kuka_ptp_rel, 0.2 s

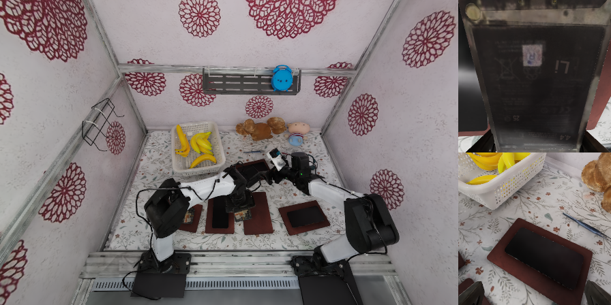R joints 14 89 47 6 -27 -16, 384 -123 136, 58 62 -52, 72 -69 -1, 91. L joints -52 105 78 -55 7 -63, 206 4 84, -1 -18 -98, 17 -97 17, 73. Camera -135 67 876, 64 -1 -77, 1 -100 2

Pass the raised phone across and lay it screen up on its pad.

R: PTP_REL {A1 -0.18, A2 -0.16, A3 -3.10, A4 6.72, A5 -2.48, A6 -5.54}
R: GRIP(91.8)
L: PTP_REL {A1 4.52, A2 -6.28, A3 -7.00, A4 6.30, A5 6.51, A6 3.09}
L: GRIP(32.0)
